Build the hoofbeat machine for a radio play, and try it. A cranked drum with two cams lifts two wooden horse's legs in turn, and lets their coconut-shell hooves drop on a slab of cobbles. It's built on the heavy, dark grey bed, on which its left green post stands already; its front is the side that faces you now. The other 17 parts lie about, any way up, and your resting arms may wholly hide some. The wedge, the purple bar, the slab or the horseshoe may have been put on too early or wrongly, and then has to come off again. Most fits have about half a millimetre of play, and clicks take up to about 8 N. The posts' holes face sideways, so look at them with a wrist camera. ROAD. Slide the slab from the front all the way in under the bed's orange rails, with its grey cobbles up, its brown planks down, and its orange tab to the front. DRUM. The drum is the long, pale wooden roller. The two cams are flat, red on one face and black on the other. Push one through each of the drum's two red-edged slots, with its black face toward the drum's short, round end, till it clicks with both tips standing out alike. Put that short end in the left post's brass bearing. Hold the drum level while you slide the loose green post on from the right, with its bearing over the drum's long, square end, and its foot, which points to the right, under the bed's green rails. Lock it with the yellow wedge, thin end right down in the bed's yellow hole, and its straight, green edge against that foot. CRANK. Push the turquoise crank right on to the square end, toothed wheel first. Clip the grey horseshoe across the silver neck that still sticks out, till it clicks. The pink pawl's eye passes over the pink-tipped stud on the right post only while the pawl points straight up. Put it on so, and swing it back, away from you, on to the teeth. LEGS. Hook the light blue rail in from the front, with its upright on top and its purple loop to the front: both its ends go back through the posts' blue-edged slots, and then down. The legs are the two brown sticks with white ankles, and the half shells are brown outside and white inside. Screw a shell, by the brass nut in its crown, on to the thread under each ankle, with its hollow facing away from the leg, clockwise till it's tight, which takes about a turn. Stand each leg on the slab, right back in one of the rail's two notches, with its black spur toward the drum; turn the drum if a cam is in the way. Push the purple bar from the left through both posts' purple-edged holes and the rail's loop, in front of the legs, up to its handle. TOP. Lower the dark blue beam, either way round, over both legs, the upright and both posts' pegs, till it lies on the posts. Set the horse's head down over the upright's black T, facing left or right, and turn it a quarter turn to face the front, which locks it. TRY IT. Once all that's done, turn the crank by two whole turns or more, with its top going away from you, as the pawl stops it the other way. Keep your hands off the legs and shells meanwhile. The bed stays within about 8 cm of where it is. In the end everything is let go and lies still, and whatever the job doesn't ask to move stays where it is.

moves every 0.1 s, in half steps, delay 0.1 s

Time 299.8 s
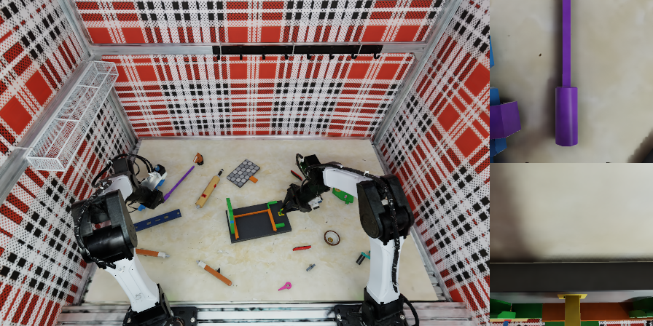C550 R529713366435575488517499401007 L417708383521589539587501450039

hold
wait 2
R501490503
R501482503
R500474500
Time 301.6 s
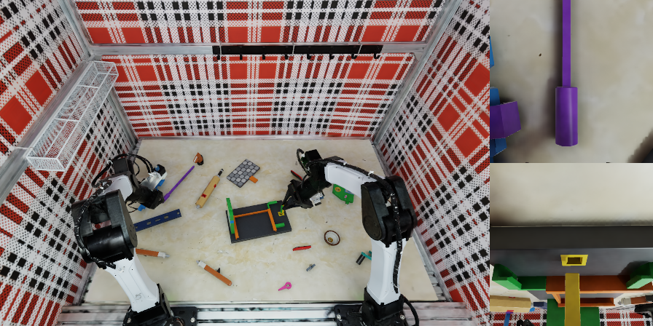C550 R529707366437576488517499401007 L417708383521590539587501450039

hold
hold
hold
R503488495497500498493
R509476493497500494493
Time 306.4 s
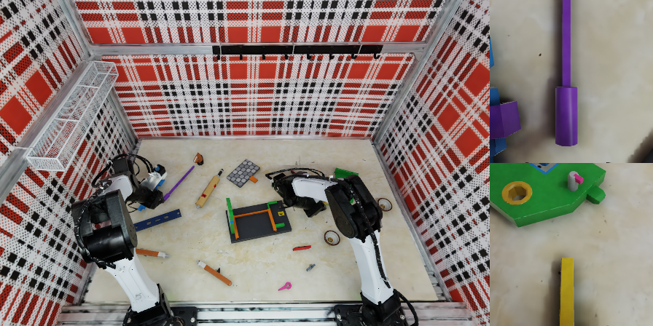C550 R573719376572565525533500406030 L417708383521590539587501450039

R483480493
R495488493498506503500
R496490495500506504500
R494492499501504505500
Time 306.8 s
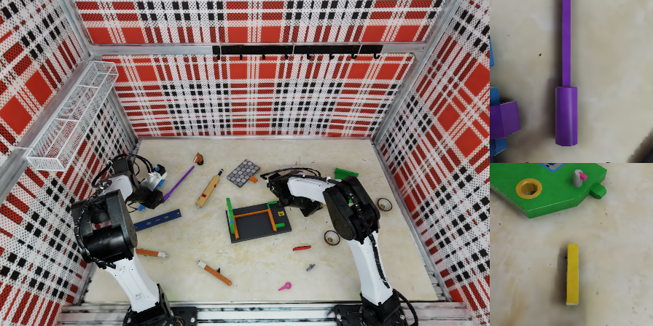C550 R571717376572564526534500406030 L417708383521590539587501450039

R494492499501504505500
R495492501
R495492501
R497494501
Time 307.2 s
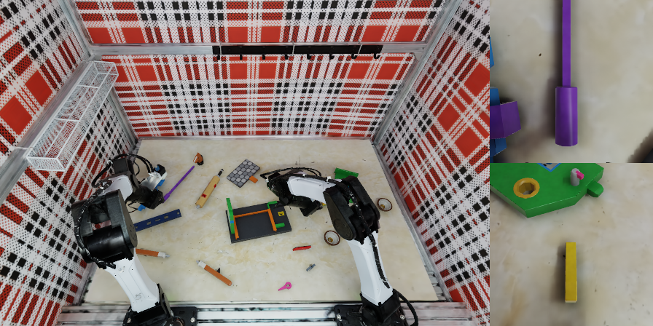C550 R570716376571566525532501405030 L417708383521590539587501450039

hold
hold
hold
hold
R478500510486484515517
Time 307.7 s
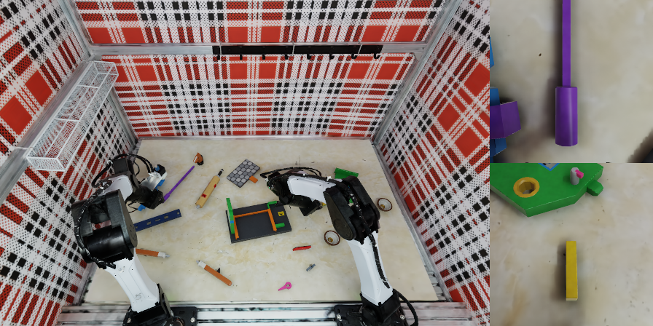C550 R570716375571566525532501405030 L417708383521590539587501450039

R456504520471468529517
R423498541465440549509
R398488559465418563500
R388476569478398566500
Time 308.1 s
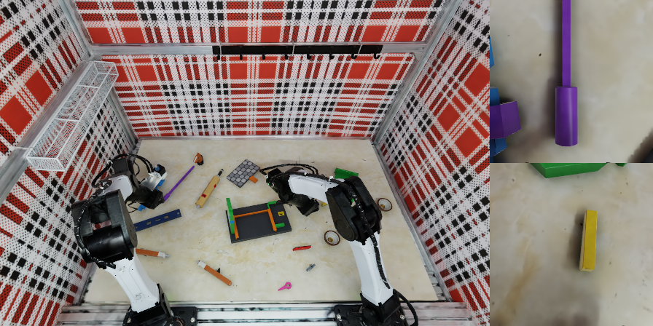C550 R563718376558578524547492412047 L417708383521590539587501450039

R386474572489388563500
R389480567505380551500
R388482564518376545500
R391478564533376538500
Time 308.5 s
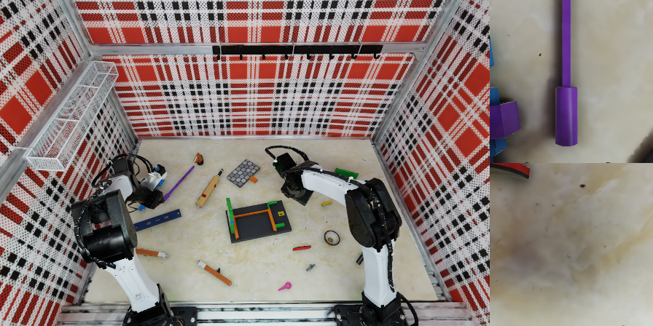C550 R548716384513593534586506450047 L417708383521590539587501450039

R391462571548378537500
R394450575562380532500
R394440575574382527500
R399434570586388523500
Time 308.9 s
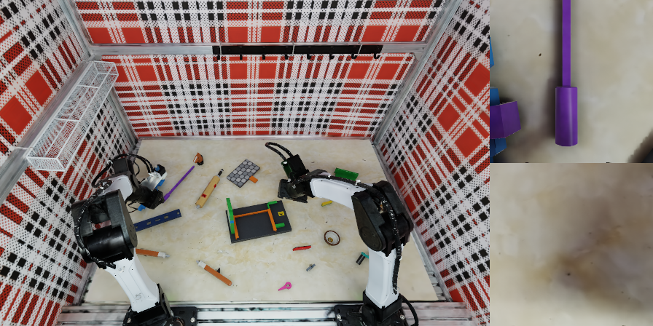C550 R537717390478587544597523503047 L417708383521590539587501450039

R401428567593390520500
R408426562598400515500
R415428559600406512500
R428452548587424509500
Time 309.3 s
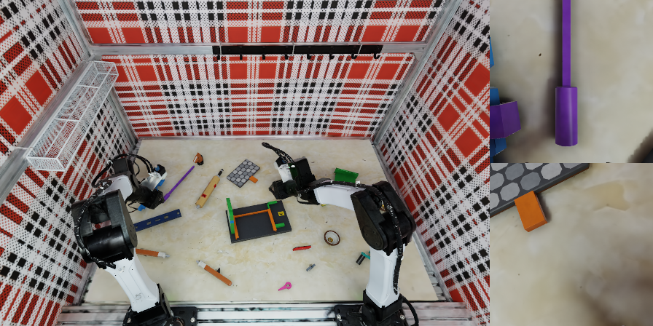C550 R527713397452571552585521549047 L417708383521590539587501450039

R439474536573438506500
R447494531548460505500
R449502532531476507500
R457494530523486509500
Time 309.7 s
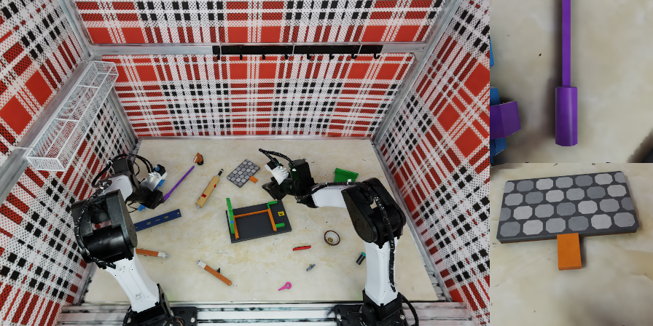C550 R520714401439559553569508572047 L417708383521590539587501450039

R467474529522490510500
R471460522523490511500
R473458522523490511500
R473458522523490511500
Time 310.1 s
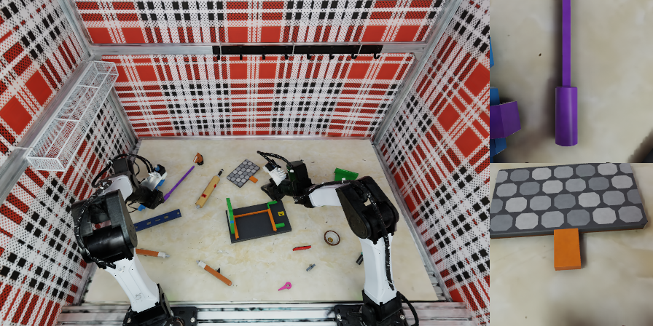C550 R519718403439559552568507573047 L417708383521590539587501450039

R472460521522492510500
R476464518520492509500
R482474515516494509500
R489484510510496506500
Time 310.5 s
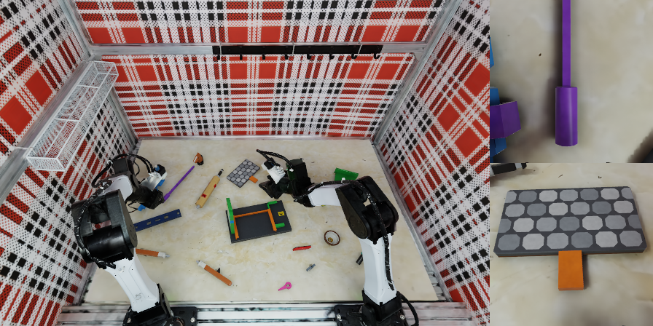C550 R516714405435554553566505575047 L417708383521590539587501450039

R496490507507500504500
R499492506
R501494505
hold
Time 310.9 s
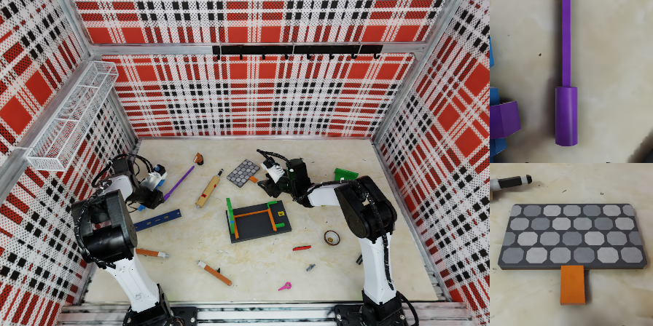C550 R515712406433551555565503576047 L417708383521590539587501450039

hold
R503502499
R503502499
R503502499
R503502499
hold
R503504499
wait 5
R491516507
R479530516
R469540526
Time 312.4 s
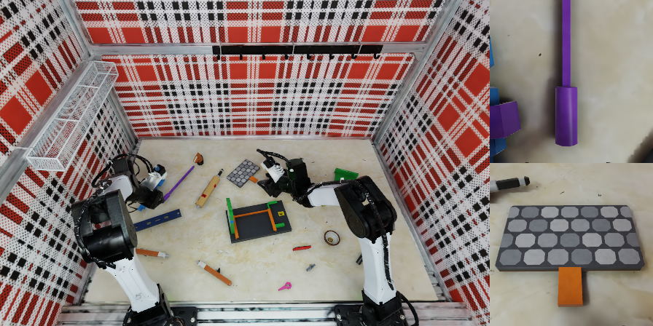C550 R515713406434551555565503576047 L417708383521590539587501450039

R462540529
R463526527
R468512527
R470504527505500503500
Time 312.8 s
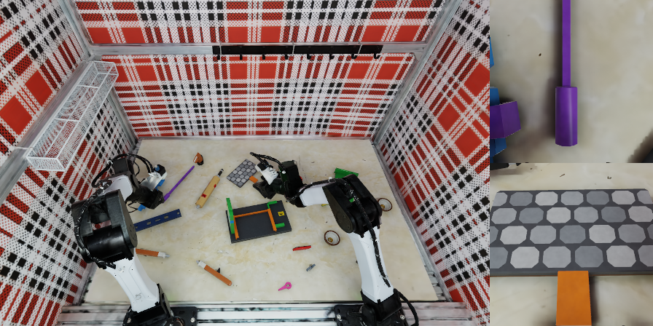C550 R510722409434553554565504576047 L417708383521590539587501450039

R471502525505500503500
R478500517505498503491
R488500509503498502491
R493500505502500501495
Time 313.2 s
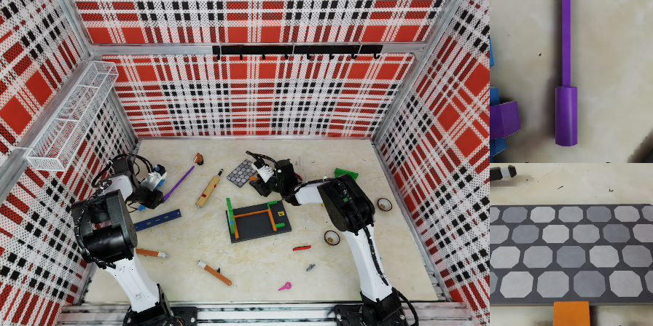C550 R507722413434551555565503576039 L417708383521590539587501450039

R495500504
R495500504
R495500504
R496500502
R496500500
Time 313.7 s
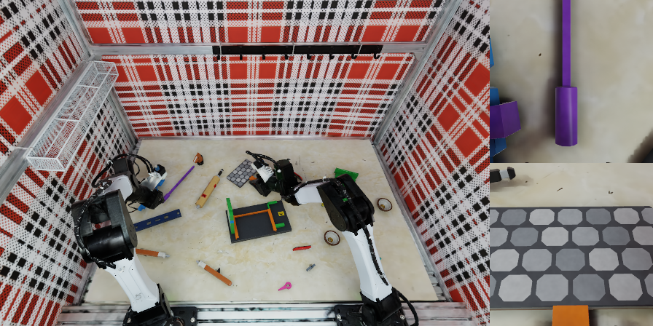C550 R506722413434551555565503576039 L417708383521590539587501450039

hold
hold
hold
hold
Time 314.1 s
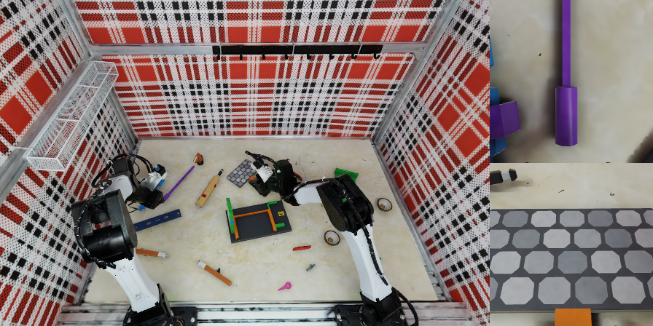C550 R506722413434551555565503576039 L417708383521590539587501450039

hold
R502500501499500502461
R502500501499500502461
R500500500500500500481
R500500500500500500481
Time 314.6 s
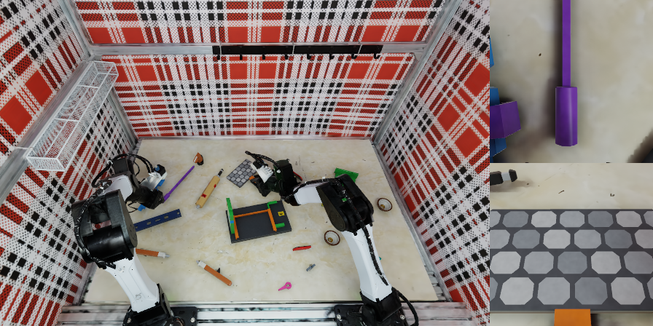C550 R506722413434551555565503576019 L417708383521590539587501450039

R500500500500500500480
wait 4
R505480499498500499490 L532488484504504493500
R508460498496500500490 L563476467509508489500
R523444488492502498490 L603456440516514481500
R537428480486506496490 L630428432524518475500
R557416454479512497490 L641414429529520471500
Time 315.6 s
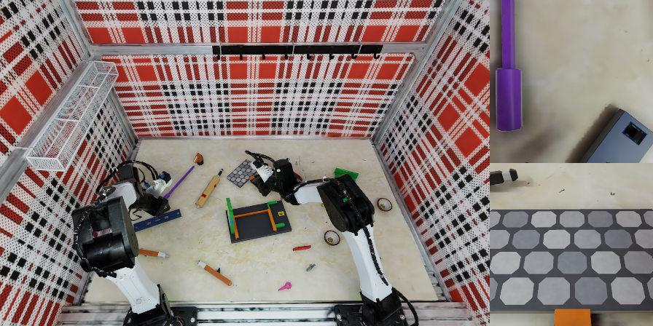C550 R507721411435554553566505575019 L429707371529588537584495446039

R573406438474516497490 L642416428526522467500
R583408405467528492490 L642426423521522464500
R584414380460538488490 L642430419516522461500
R581430353462546482490 L643432414512522460500
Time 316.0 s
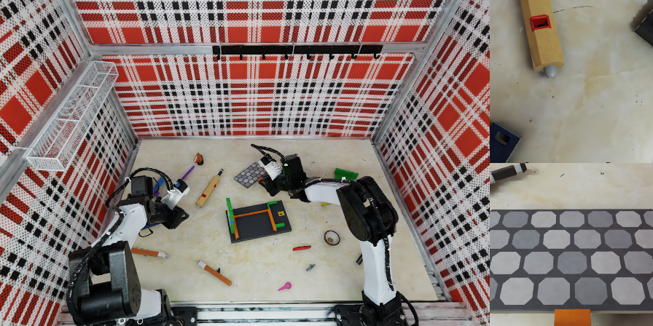C550 R516711401441563551572513568020 L448697359543580542577491437039

R575446340464552479490 L639432412507524460500
R564464331475556476490 L629436418503522463500
R561476332482560476490 L618442421500522465500
R556488336499562478490 L593456436497518473500
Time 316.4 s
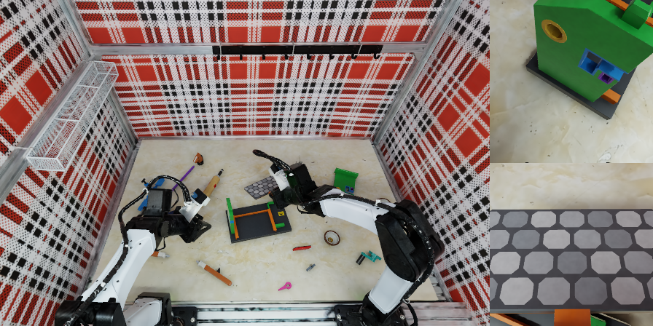C550 R524701376459575551586514549020 L469687345561569538565484426039

R552490343511562481490 L572466452500516479500
R539498349527560490490 L541476478502508485500
R530502358537558496490 L523484493503504490500
R517512368545550506490 L511484504505500491500
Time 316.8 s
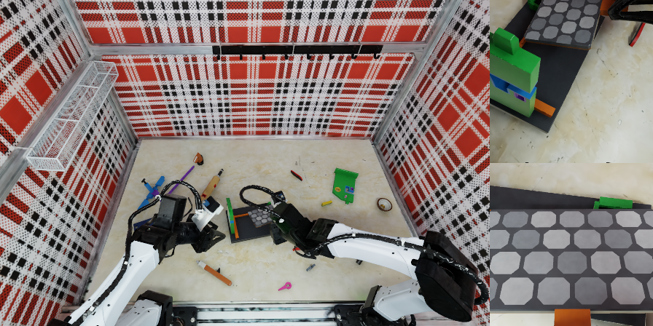C550 R524701347475576560595505532020 L479684336569565531557476421039

R506518379551544511490 L510484506507502492500
R498528408549536515490 L508484507509502493500
R491540432543530514490 L508484507510502494500
R492538465535522511490 L508486507509502493500
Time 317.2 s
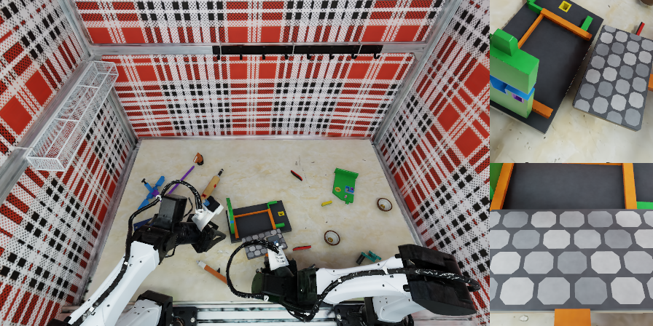C550 R517708322478565573597503525020 L480683337570565531558475422039

R486524487529516510490 L505490503506502497500
R482504515524512510490 L503494502
R479496532521508508490
R493492544518506501490
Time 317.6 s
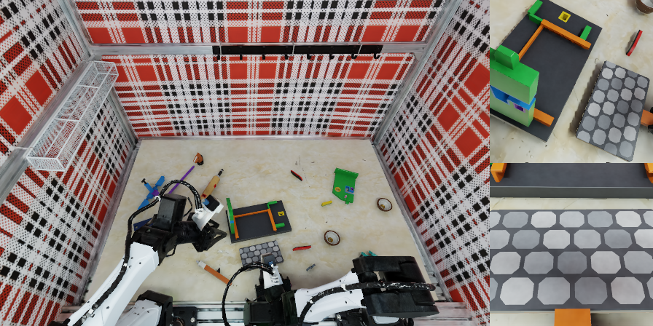C550 R514717318480559578598504521020 L480682337571562533557477421039

R506494550516506496490
R514490543516506493490
R518488529515504490490
R520488517513502489490
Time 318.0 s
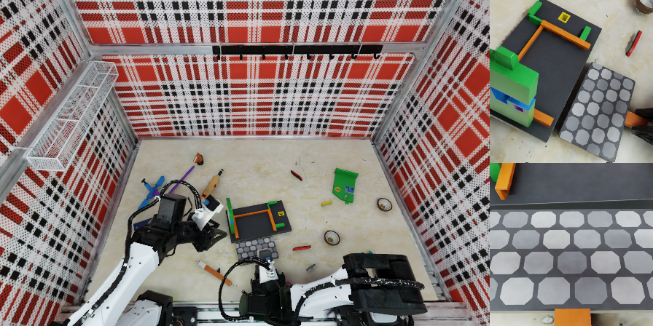C550 R511718322480557580598508519020 L480682337571562533557477421039

R523488516513502489490
R526490515513502489490
R526490515513504489490
R525492512511504490490
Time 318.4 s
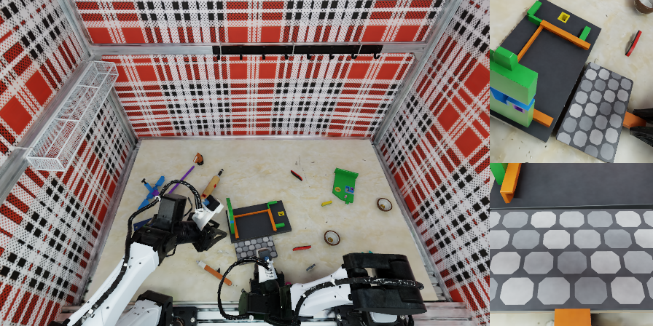C550 R511718323479556580598506520020 L480682337571562533556477421039

R522492510510504492490
R517494507506502494490
R513496505
R505496503
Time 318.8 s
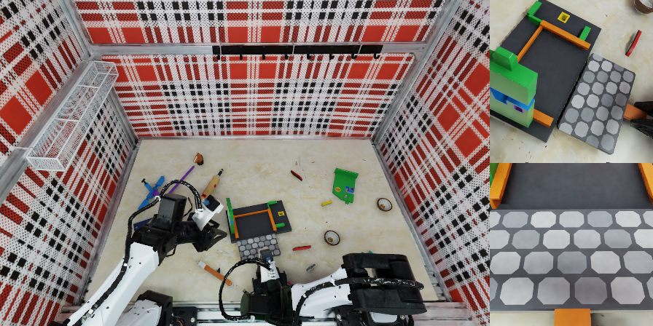C550 R514717324483553583598502520020 L480682337571562533556477421039

R500494500
R497494498
R497494498
R497496498
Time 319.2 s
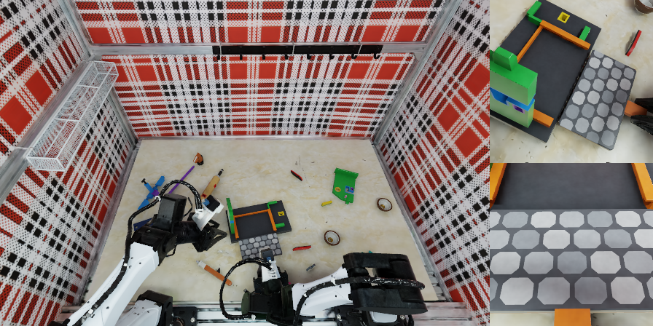C550 R514717324483553583598502519020 L481682337571562533556477421039

hold
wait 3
R497502505
R496504511501500503490
R496508511
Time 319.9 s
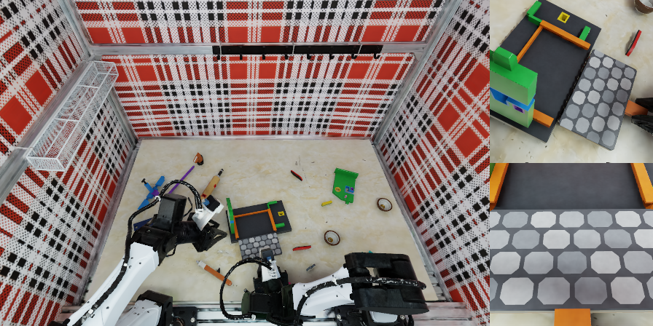C550 R514716324483553583598502519020 L481682337571562533556477421039

R495512509
R495512504
R497512501
R499514502
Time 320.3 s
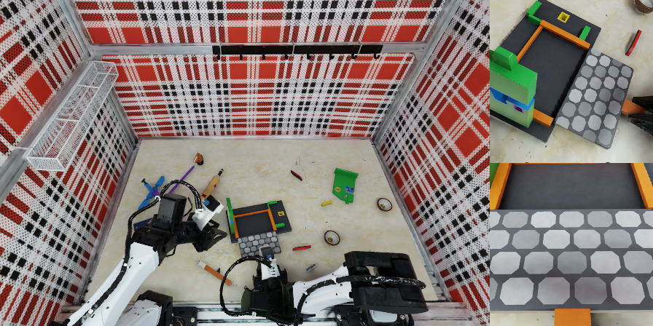C550 R513716326482552583598504519020 L480682337571562533556477421039

R502514501
R502514501
R502514501
R502512501
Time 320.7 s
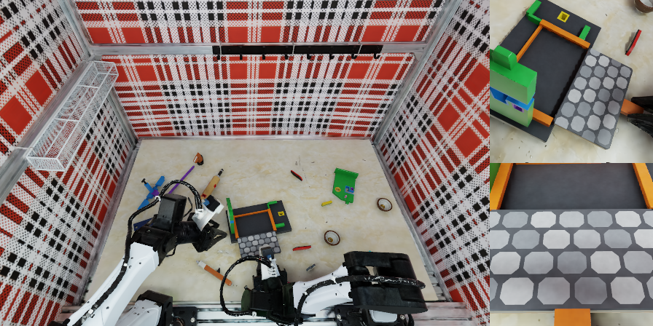C550 R513717326482552583598504519020 L480682337571562532556477421039

R500508500
hold
hold
hold
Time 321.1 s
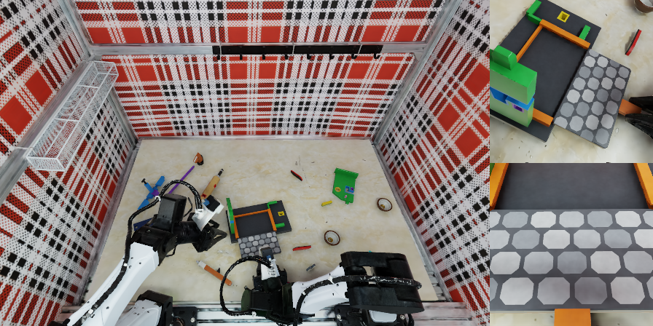C550 R513718326482552584598503519020 L480682337571562532556477421039

hold
R499500502
R500500504
R499500506
R498500508
R496502507
R496502507
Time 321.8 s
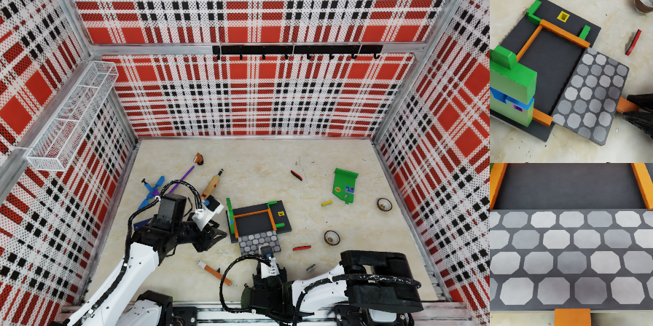C550 R513717327482552584598503519020 L480682337571562532556477421039

R497502505
R497502505
R498502503
hold
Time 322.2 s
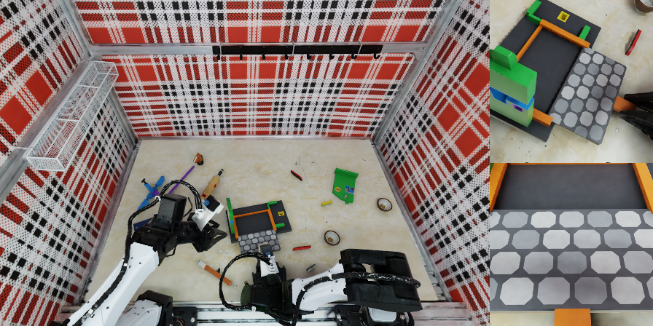C550 R513717328482552584598503519020 L480682337571562532556477421039

hold
hold
hold
R497502510500500500508
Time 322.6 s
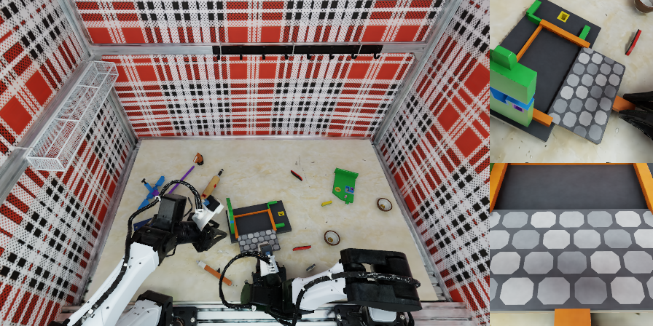C550 R513717328482552584598503519020 L480682337571562532556477421039

R495502520
R493500528
R492500530
R492500530
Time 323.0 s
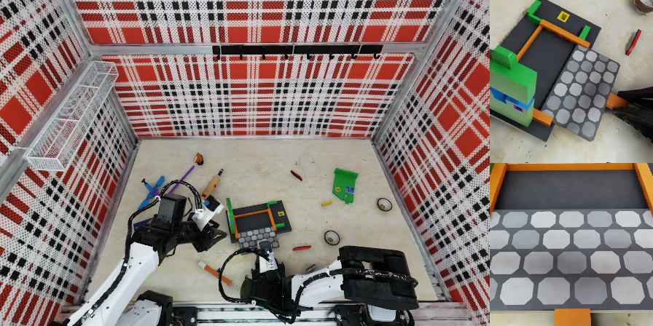C550 R512718332482552584598503519020 L480682337571562533556477421039

R492500530
R491500532501498498500
R491500532
R490500533
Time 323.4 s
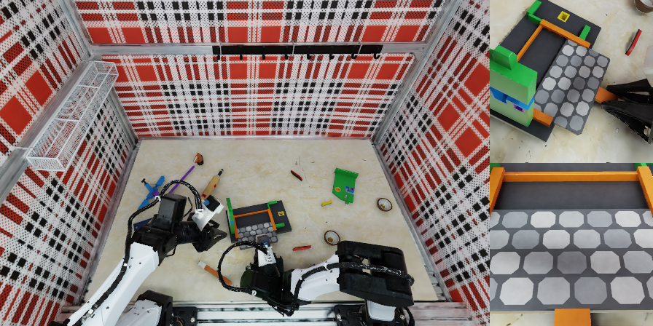C550 R511718336482552584598503519020 L480682337571562533556477421039

R490498533502500501500
R490498533
R489498535
R490498536
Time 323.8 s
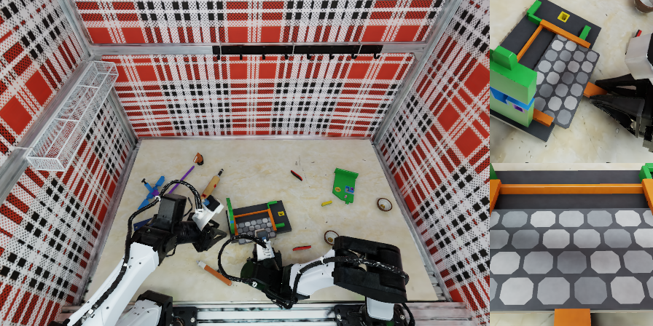C550 R510718341481551584598503520020 L480682337571562533556477421039

R490498536
R489496535
R490492536502502501500
R492494525
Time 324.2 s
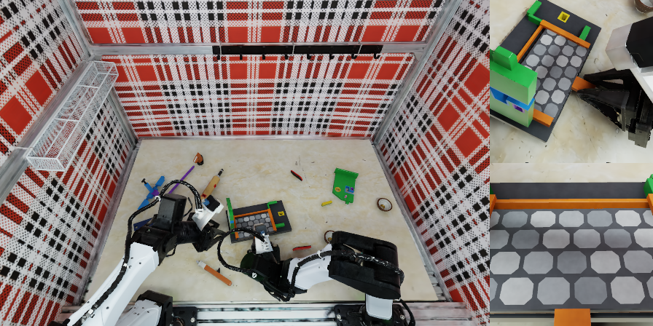C550 R509718345481551584598503520020 L480682337571562533556477421039

R494494518
R496494511
R496492511
R496494511
R496494511
R496494511
R496494511
R495498504502500501490
R495500497500498500490
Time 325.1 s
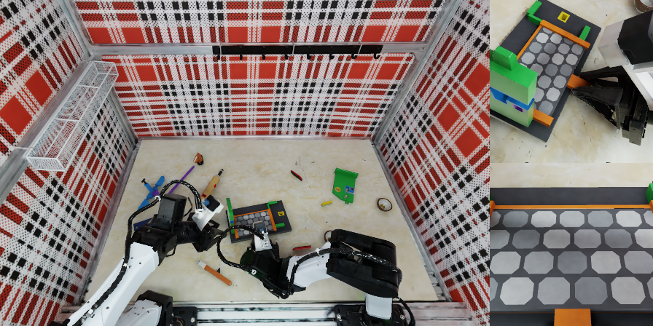C550 R509718347481551584598503520020 L480682337571562533556477421039

R497500498500498500519
R497500498500498500520
R497500498500498500514
R494500494
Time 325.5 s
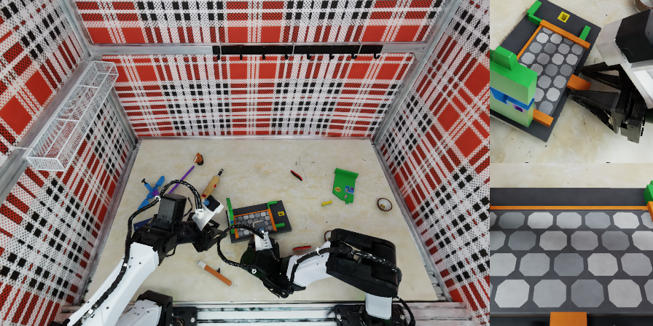C550 R510718347482551584598502520038 L480682337571562533556477421039

R492500493
R492500493
R503490474499500502500
R515480455498502499500
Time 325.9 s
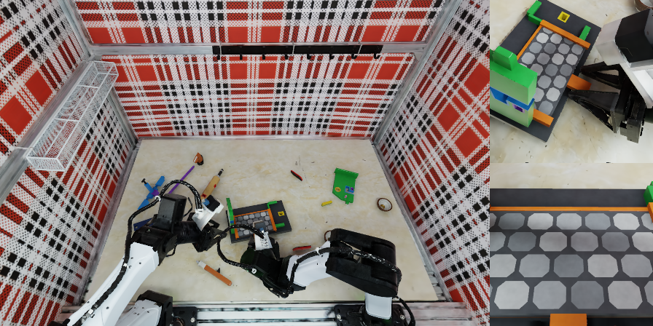C550 R509718347482551584598502520038 L480682337571562533556477421039

R513472445498500499500
R513462445499500502500
R516470465
R520484482
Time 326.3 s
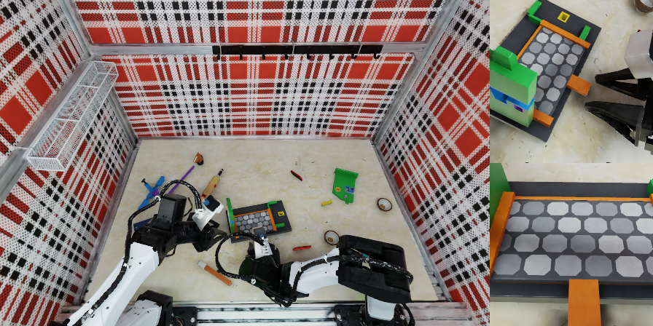C550 R508714340479551584597503522038 L480682337571562533556477421039

R521496492
R517496494
R515494495
R513494494
